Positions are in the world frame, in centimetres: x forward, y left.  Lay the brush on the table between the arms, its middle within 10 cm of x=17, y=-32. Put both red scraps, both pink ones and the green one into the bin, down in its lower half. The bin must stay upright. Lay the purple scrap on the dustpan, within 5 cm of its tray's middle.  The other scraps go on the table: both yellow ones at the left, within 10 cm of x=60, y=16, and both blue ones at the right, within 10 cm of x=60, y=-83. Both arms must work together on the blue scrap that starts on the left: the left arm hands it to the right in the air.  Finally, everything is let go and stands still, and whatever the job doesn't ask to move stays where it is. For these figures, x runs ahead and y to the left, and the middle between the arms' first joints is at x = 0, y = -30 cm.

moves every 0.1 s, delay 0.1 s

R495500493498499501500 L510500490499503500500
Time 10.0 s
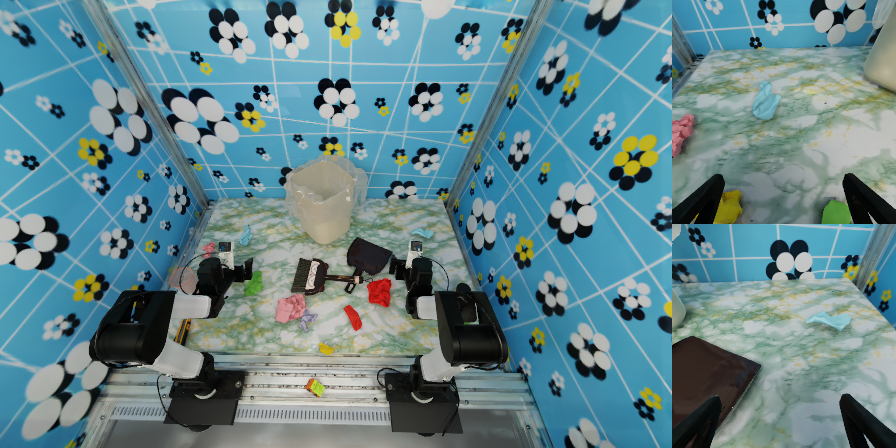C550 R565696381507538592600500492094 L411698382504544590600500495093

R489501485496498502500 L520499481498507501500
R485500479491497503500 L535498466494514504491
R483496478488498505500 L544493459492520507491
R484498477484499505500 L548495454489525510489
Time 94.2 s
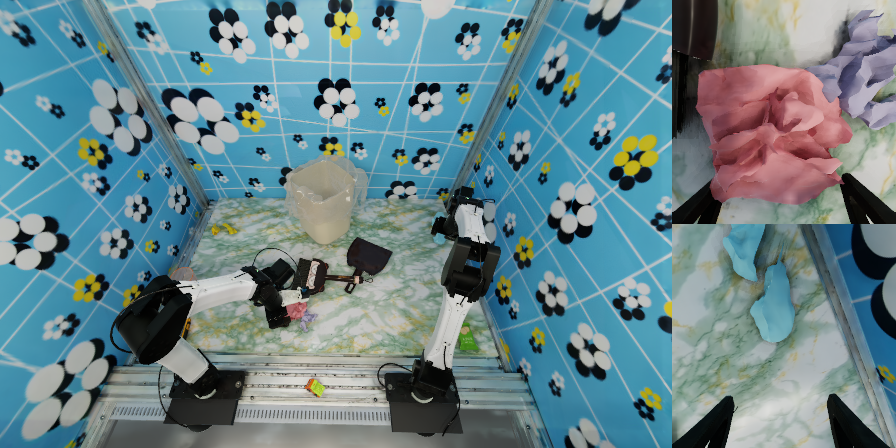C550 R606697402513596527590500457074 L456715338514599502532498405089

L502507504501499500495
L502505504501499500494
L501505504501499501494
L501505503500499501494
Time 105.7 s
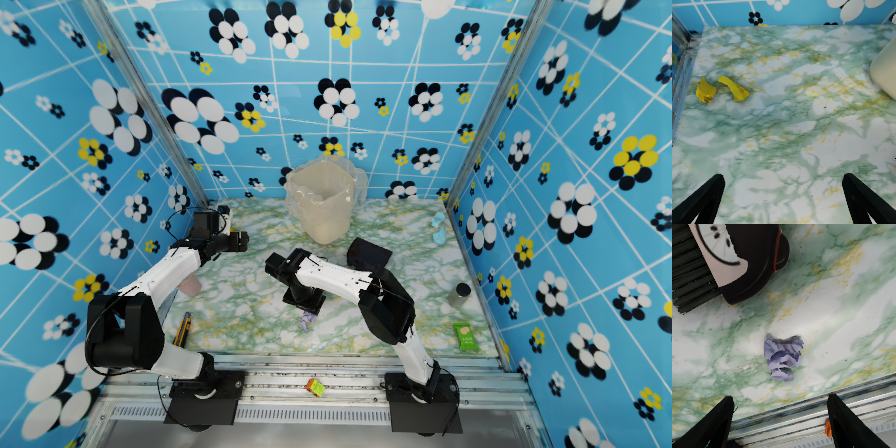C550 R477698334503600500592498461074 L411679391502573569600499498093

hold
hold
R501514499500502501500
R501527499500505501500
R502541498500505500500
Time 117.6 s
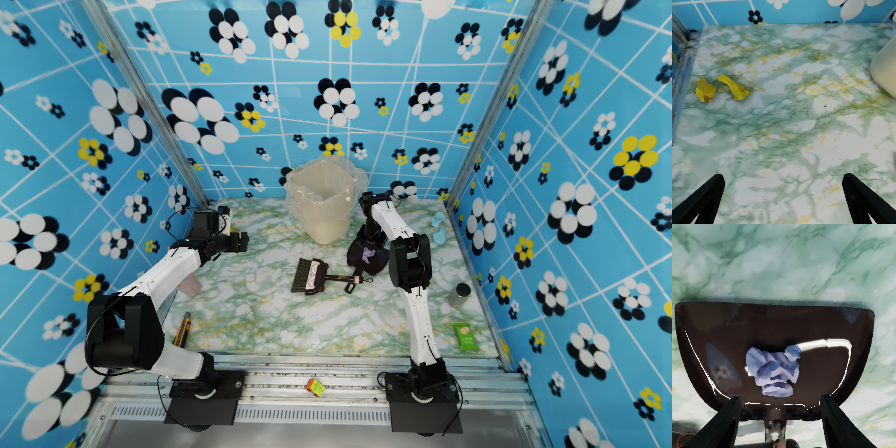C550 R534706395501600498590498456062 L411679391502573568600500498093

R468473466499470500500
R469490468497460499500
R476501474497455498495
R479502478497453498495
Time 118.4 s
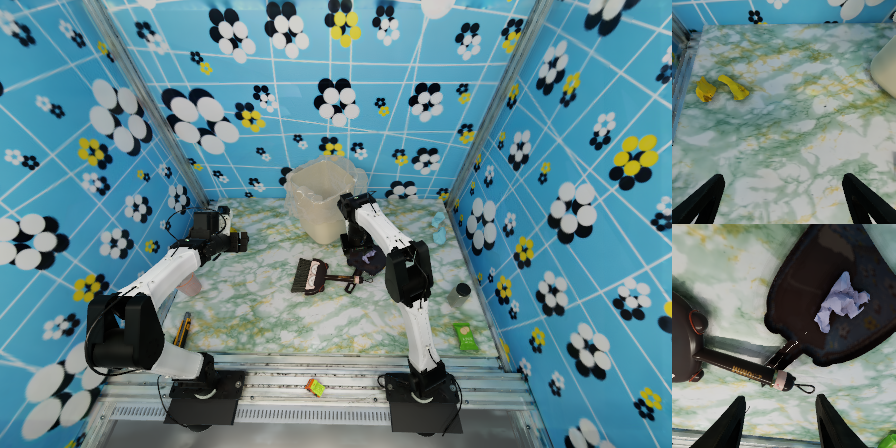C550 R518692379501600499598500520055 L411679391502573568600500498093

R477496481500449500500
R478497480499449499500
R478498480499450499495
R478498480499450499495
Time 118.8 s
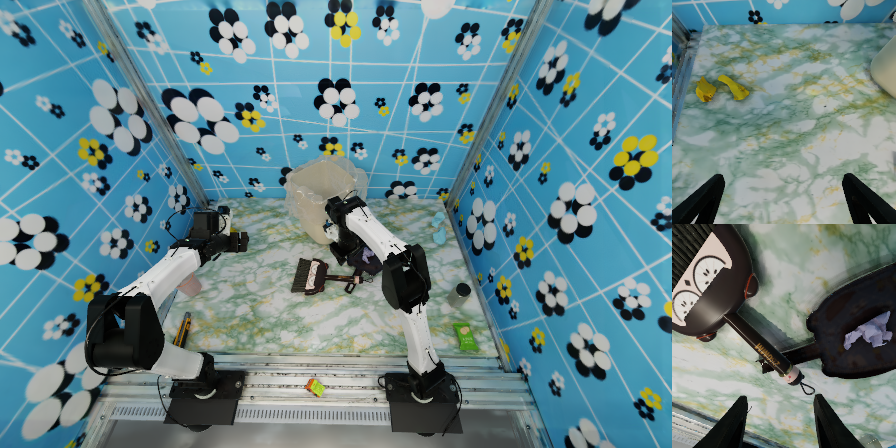C550 R510689373499600500577501563052 L411679391502573568600500498093

R477501482499450499495
R476504485499450498500
R478513494499459498500
R479520502499467498500
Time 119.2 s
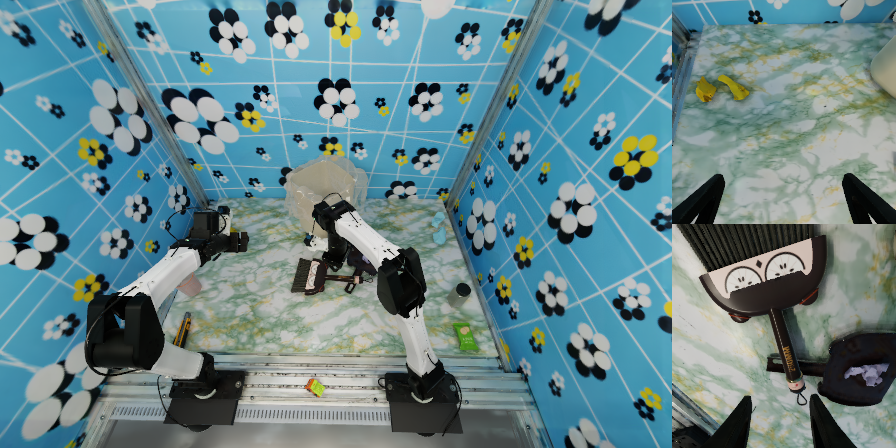C550 R502688367499600500535501594045 L411679391502573568600500498093

R486520507499479499500
R492521508499487498500
R495518506498493498500
R496516505499495498500
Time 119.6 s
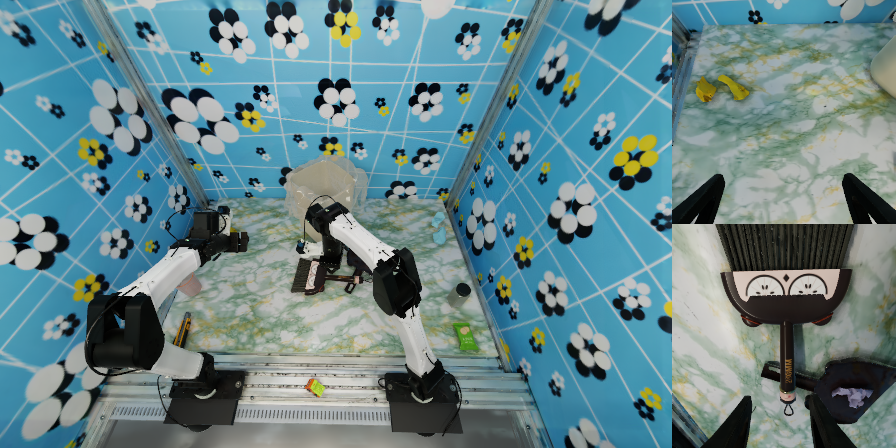C550 R498689367498600500516500599045 L411679391502573568600500498093

R496515505498496498500
R496516505498497498500
R497514504499498498500
R498508502
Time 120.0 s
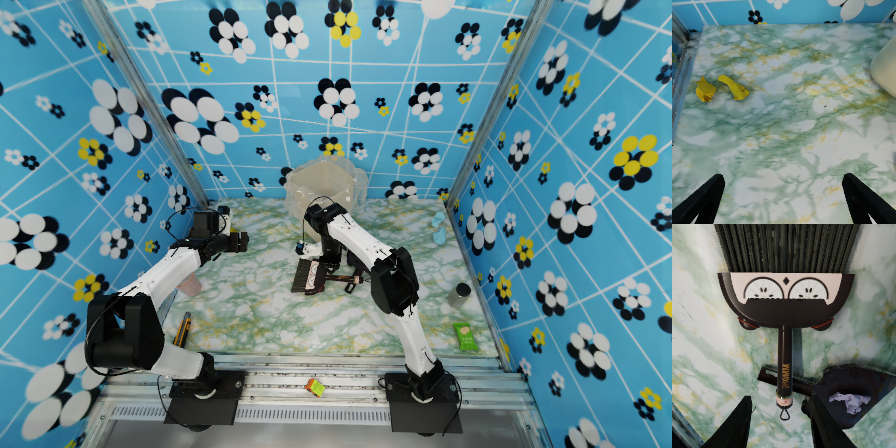C550 R498691368499600499513501599045 L411679391502573568600500498093

hold
hold
hold
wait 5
R501512500
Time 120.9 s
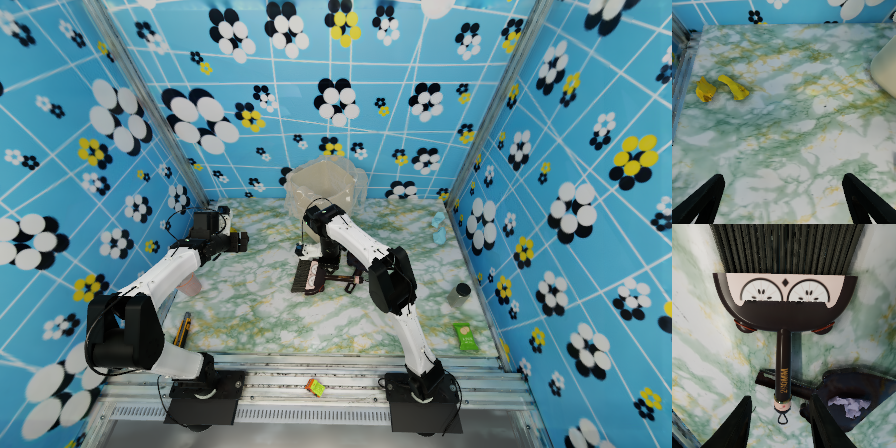C550 R497693368500600499512501599045 L411679391502573568600500498093

R501523502
R502536501
R502542501
R501542502
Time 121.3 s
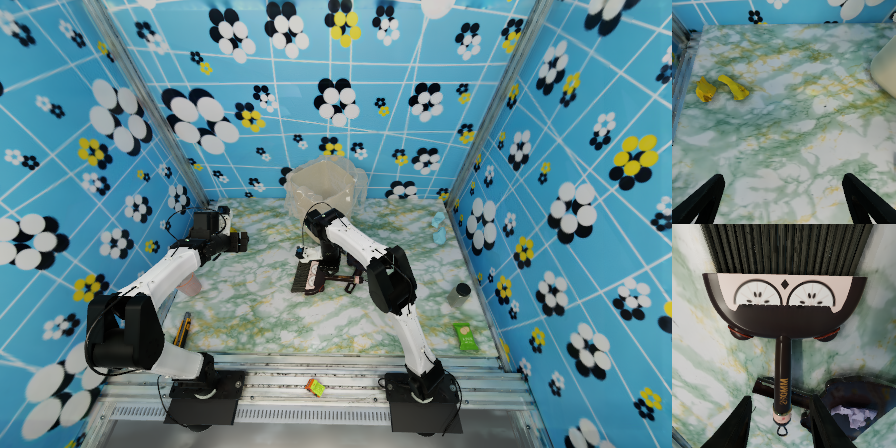C550 R497699368500600499512501599045 L411679391502573568600500498093

R500539503
R500532503
R501526502
R501520502
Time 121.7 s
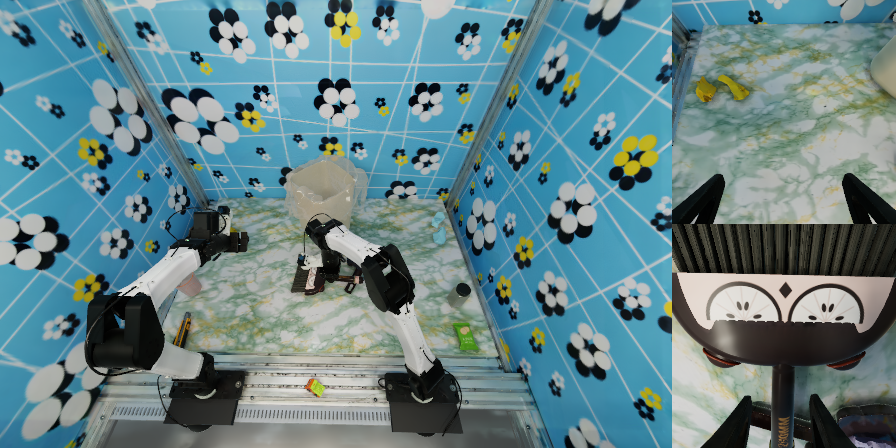C550 R497709368501600498512502599045 L411679391502573568600500498093

R503517500
R504513499
R505511497
R505508497498500499495
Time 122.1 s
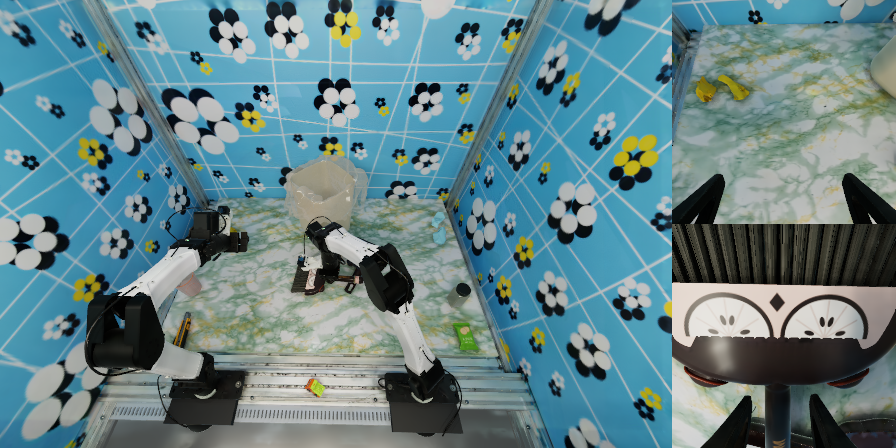C550 R496712370499600500512500599045 L411679391502573568600500498093

R505508496498500499495
R506508496497500499494
R506507496498500499494
R505506496498500499494
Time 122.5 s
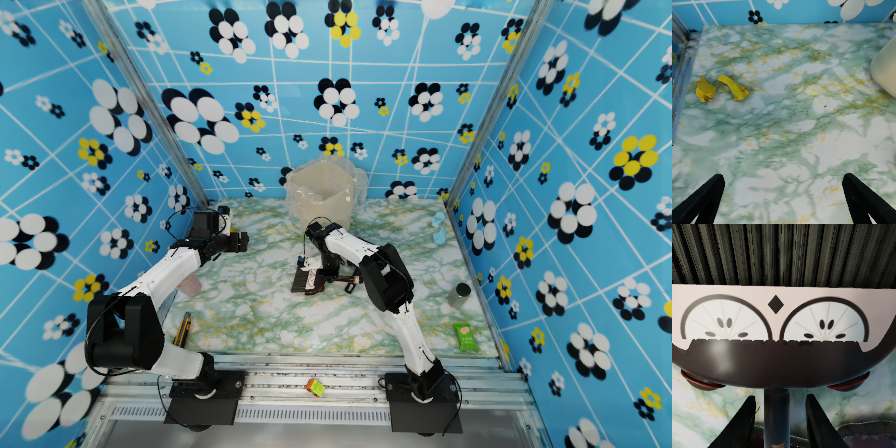C550 R496713370499600500512500599038 L411679391502573568600500498093

R503504496498500499494
R501501499499500500494
R500500499499500500494
R500500499500500500494
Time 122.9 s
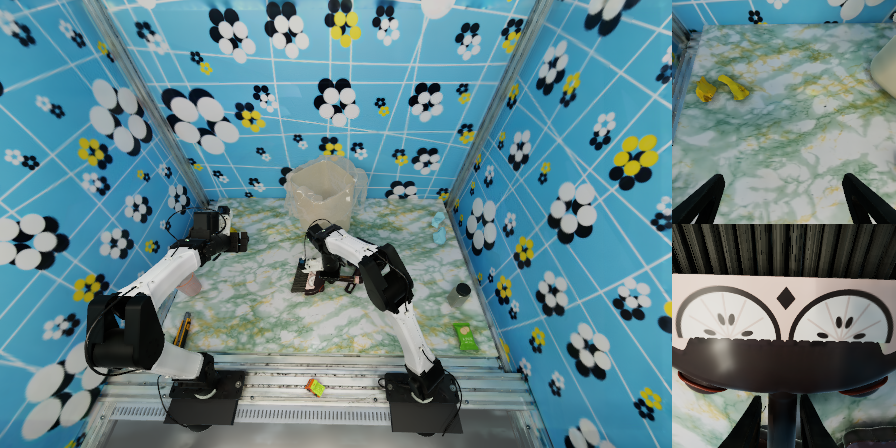C550 R497714369500600499512501599029 L411679391502573568600500498093

R500500499500500500494
R500500499500500500494
R500499500500500501494
R500499500500500500494
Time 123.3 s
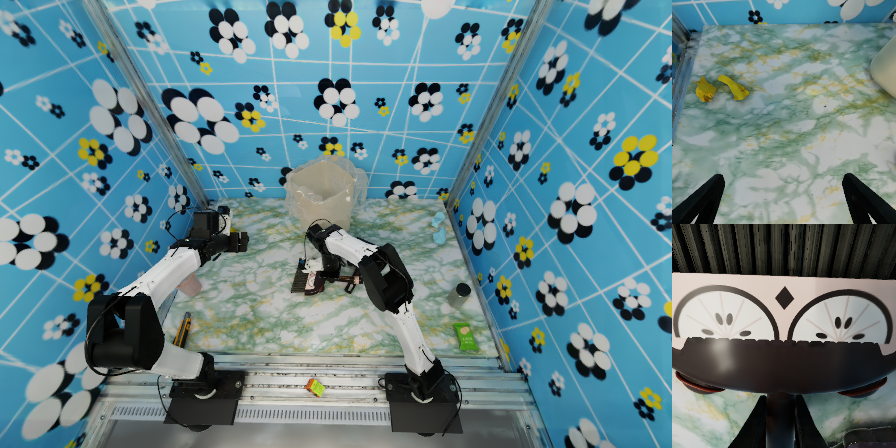C550 R497715369500600499512501599022 L411679391502573568600500498093

R500499499500500500494
R500499499500500500495
R500499500500500500495
R500499500500500500507
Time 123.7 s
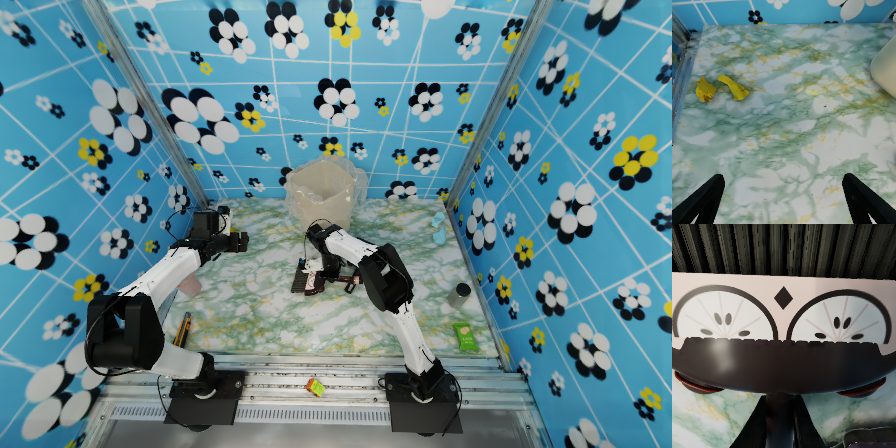C550 R497715369500600499512501599020 L411679391502573568600500498093

hold
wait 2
R502488498
R503477495
R505461491500501500500
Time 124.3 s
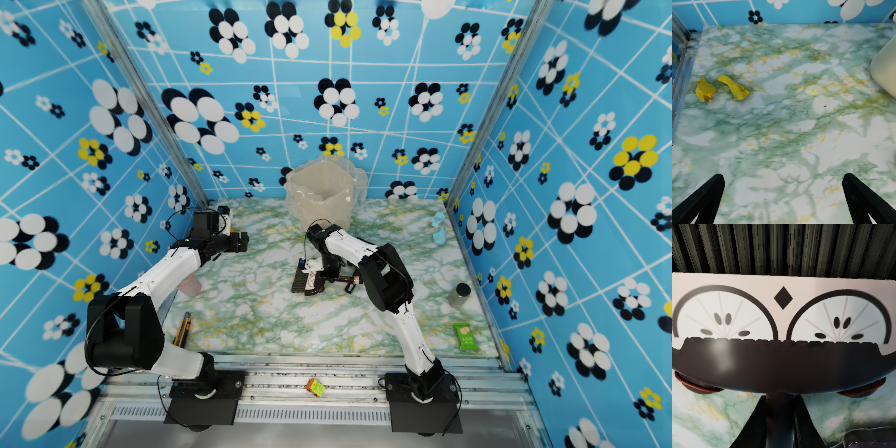C550 R497715369500600499512501599020 L411679391502573568600500498093

R505445488500502501500
R498440472502500502500
R490441458504498504500
R482454440504498504500
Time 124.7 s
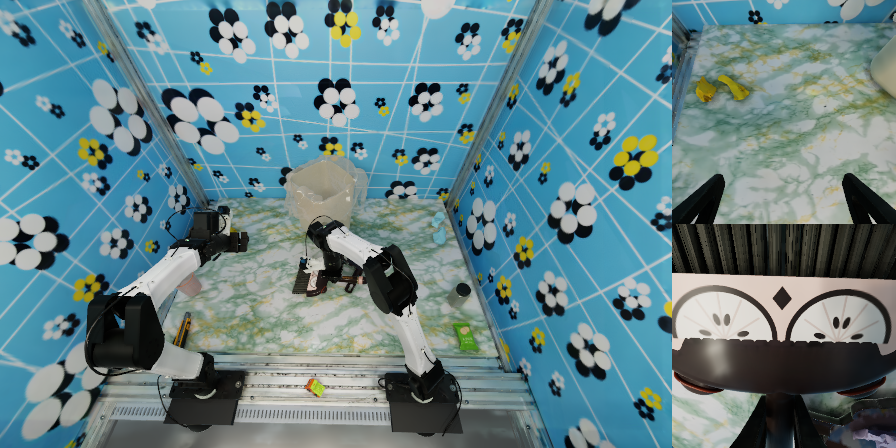C550 R499706363502600496512503599020 L411679391502573568600500498093

R479470429
R480486430
R480494436501503502500
R484507460503507503500
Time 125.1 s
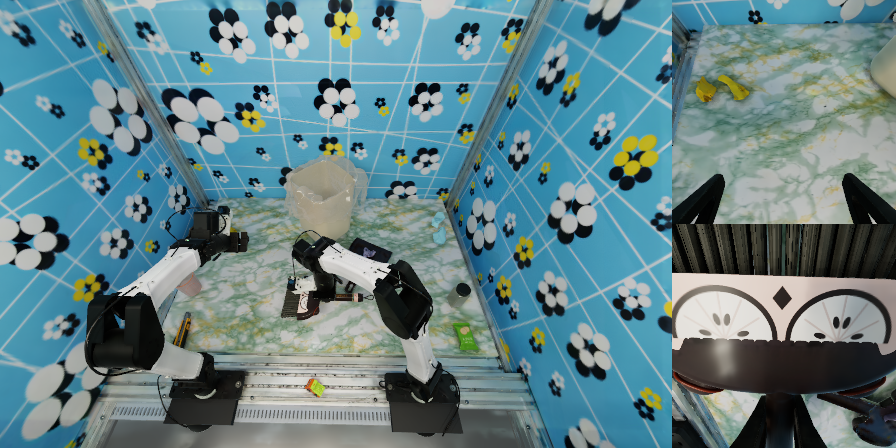C550 R493699340504600496505504600020 L411679391502573568600500498093

R486517480504509505500
R489522497504509506500
R490522505504507506500
R488517508504505507500
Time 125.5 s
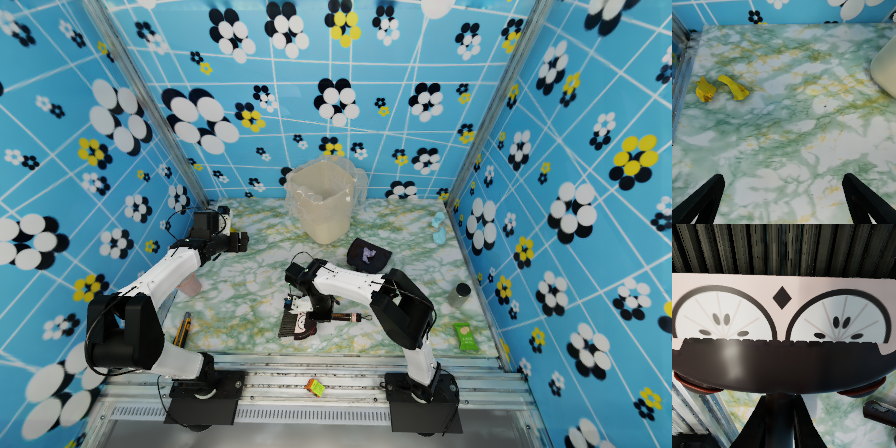C550 R492706330506600496508504600020 L411679391502573568600500498093

R488516507504503506500
R490515506503503504500
R491514505502502503500
R493509505502502503500
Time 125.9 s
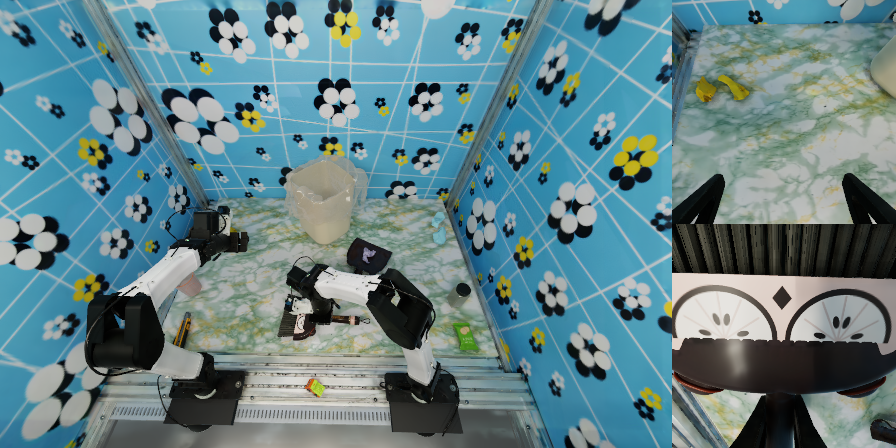C550 R491712330503600498510502599020 L411679391502573568600500498093

R494504504502502503500
R494501504501502502527
R494499504501502502527
R495499503501502502516
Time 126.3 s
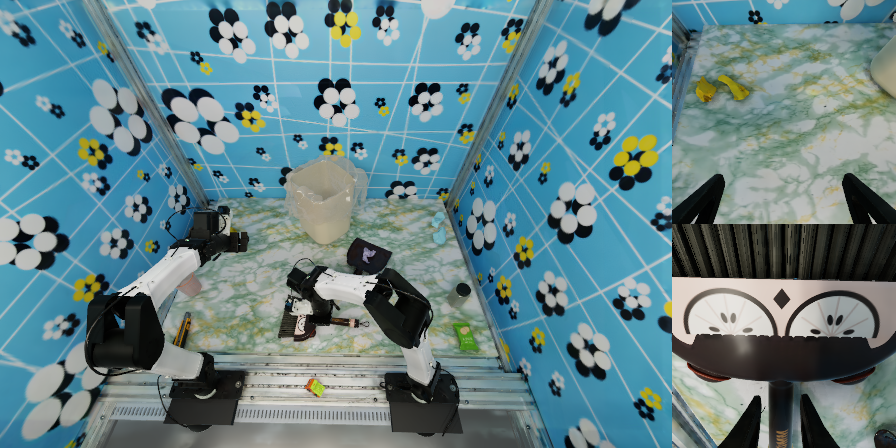C550 R491714331502600498510502599038 L411679391502573568600500498093

R495499503
R495499503
R496499502
R497499502
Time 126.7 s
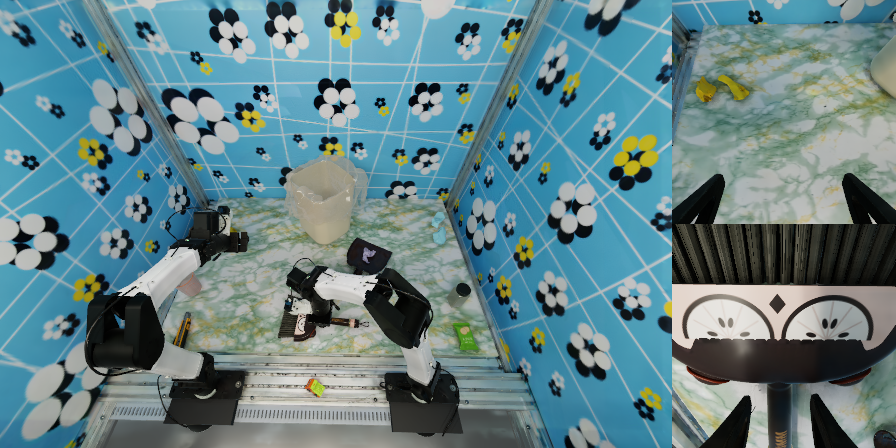C550 R490714331501600499511501599046 L411679391502573568600500498093

R497499501
R498499501
R498499501
R498499501
hold
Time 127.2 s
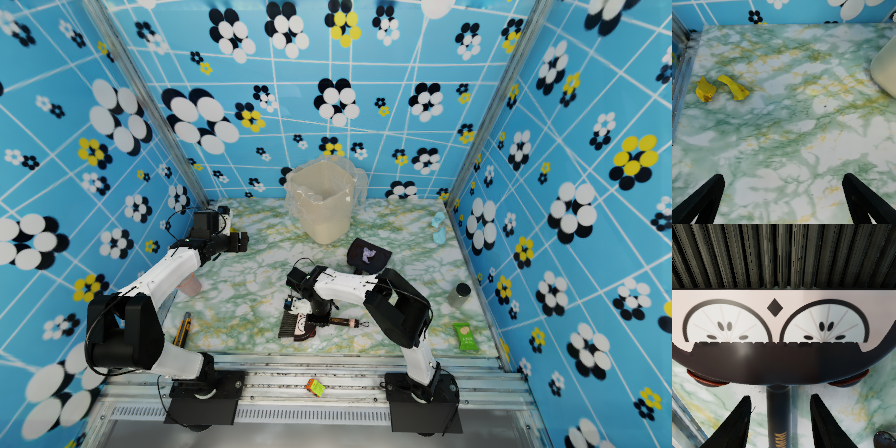C550 R490713331501600499512501599046 L411679391502573568600500498093

hold
hold
hold
R501489500
R501478500
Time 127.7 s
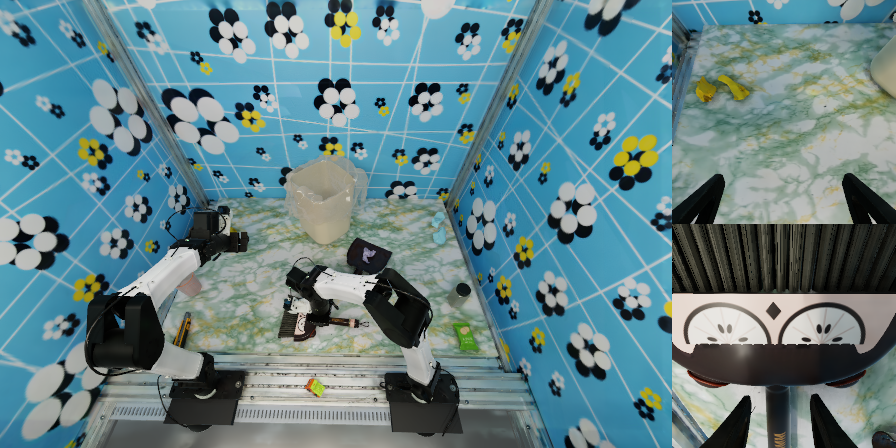C550 R489713331500600499512501599046 L411679391502573568600500498093

R502463499
R504451497
R517451488
R530455480
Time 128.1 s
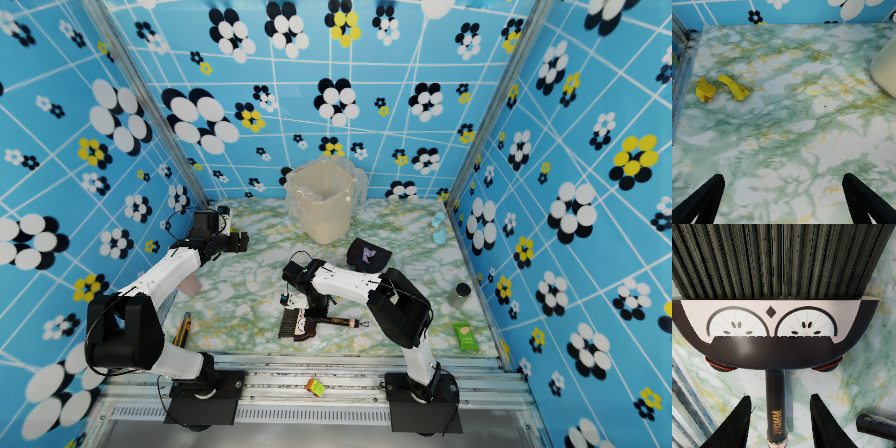C550 R487705333500600500512501599046 L411679391502573568600500498093

R537467476
R539480475
R528493481498500497500
R519498487498500497500
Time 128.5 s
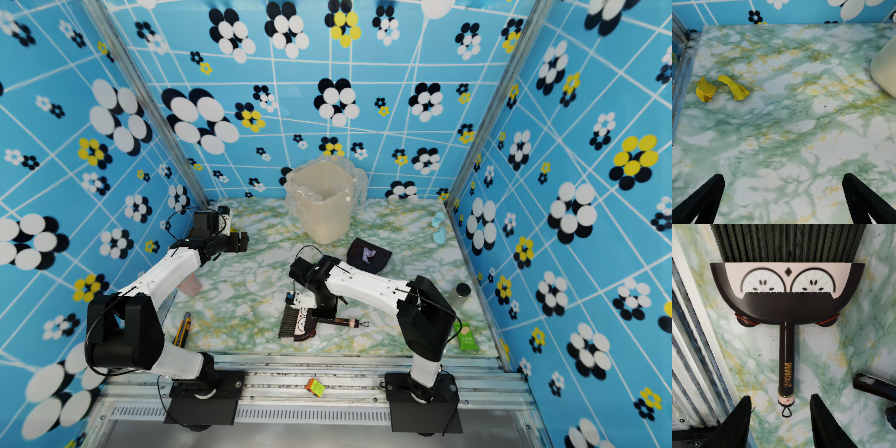C550 R494695328498600501512500599046 L411679391502573568600500498093

R511499493
R509498495
R509498494
R509498494
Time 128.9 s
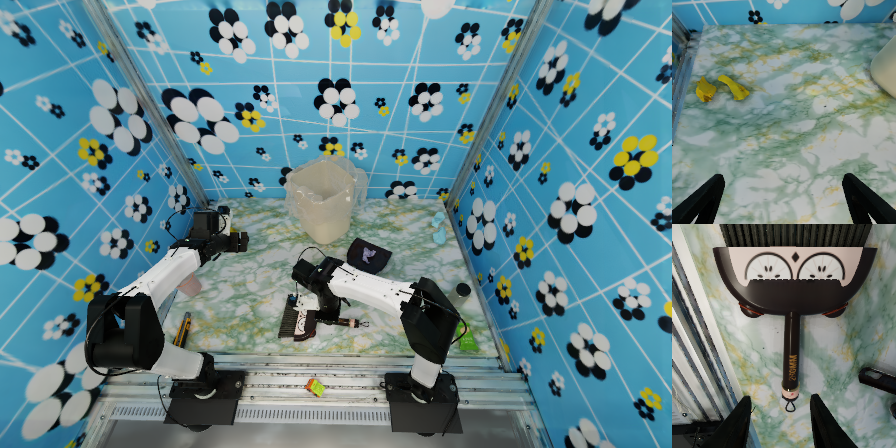C550 R496695327499600500512500599046 L411679391502573568600500498093

R508498495
R505497497
R502498499
hold
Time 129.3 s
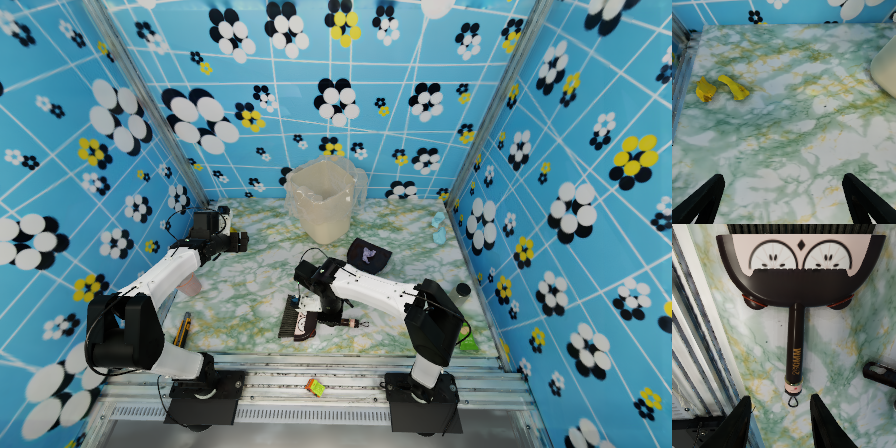C550 R498695325500600499512501599046 L411679391502573568600500498093

hold
hold
hold
hold
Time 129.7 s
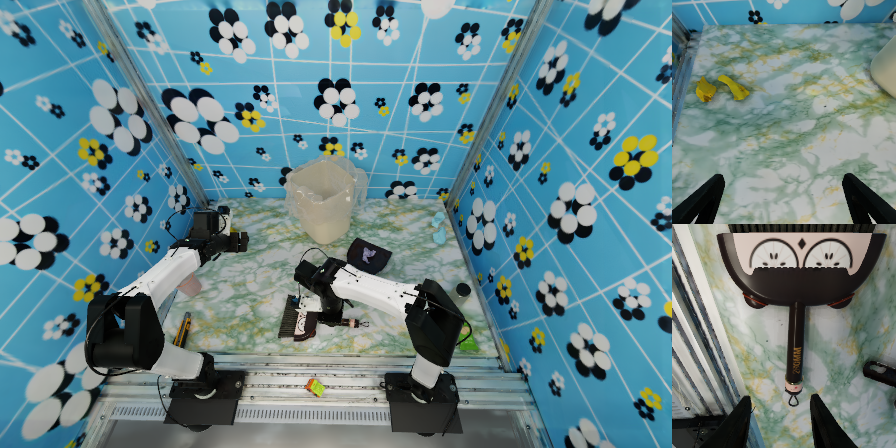C550 R498695325500600499512501599046 L411679391502573568600500498093

hold
hold
hold
hold
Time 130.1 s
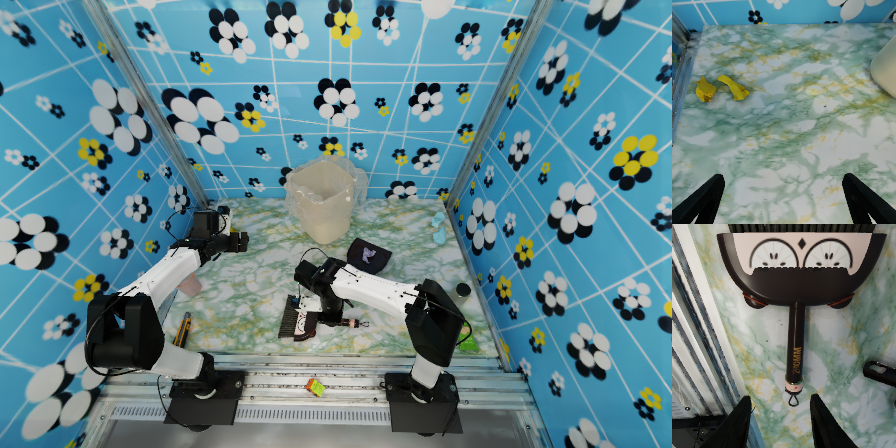C550 R498695325500600499512501599046 L411679391502573568600500498093

hold
hold
hold
hold
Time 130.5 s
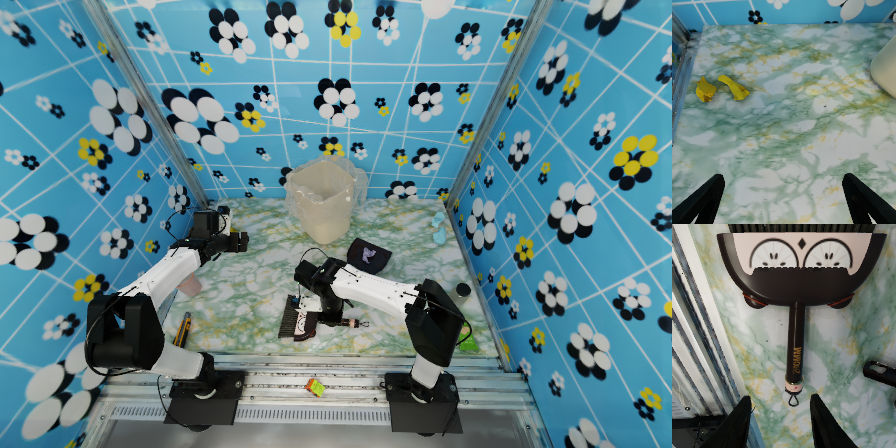C550 R498695325500600499512501599046 L411679391502573568600500498093

done
